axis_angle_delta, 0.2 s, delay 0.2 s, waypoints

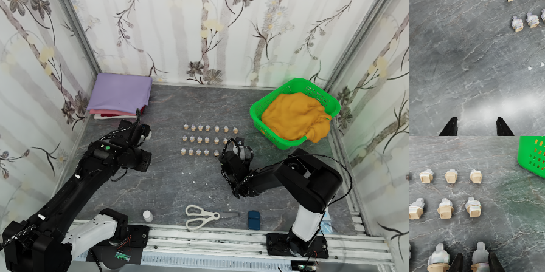R 336 -101 27, 85 -4 -52, -4 -100 0, 26. L 227 240 142, 41 -11 -90, -25 -97 0, 33. Camera -155 18 877, 56 1 -83, 5 -100 2

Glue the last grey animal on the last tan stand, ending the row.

right position: -0.5 0.0 1.0; rotation: -0.11 0.14 -0.98 0.6; gripper: 2.6
left position: 0.0 0.0 0.0; rotation: 0.00 0.53 0.85 0.5; gripper: 3.2
